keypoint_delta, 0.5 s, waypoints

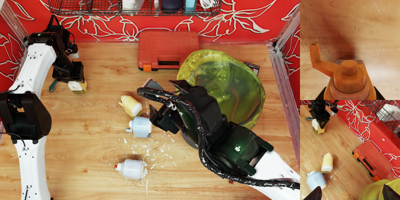R 23 520 284, -45 47 76, 63 -43 64, 76. L -306 766 491, 7 99 7, 100 -7 -3, 46. Camera 838, -2 89 47, 100 2 0

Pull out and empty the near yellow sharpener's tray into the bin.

R500502502494502492497500501 L492515510444505506536497503
